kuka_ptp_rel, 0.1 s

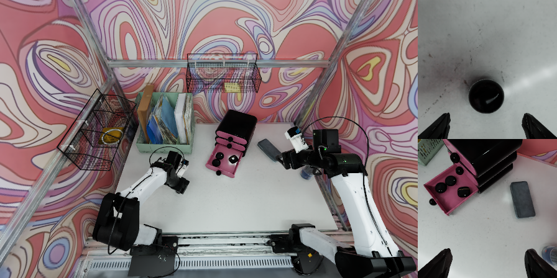R joints 1 63 76 -63 -14 -16, 276 -259 291, 63 26 -73, 38 -93 0, 73. L joints -16 81 48 -45 2 11, 255 220 65, 19 -10 -98, -47 -88 -1, 73. Camera -127 67 881, 64 -1 -77, -1 -100 0

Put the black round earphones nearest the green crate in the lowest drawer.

R: GRIP(73.5)
L: PTP_REL {A1 0.45, A2 -0.61, A3 -0.59, A4 0.19, A5 0.08, A6 0.48}
L: GRIP(73.4)
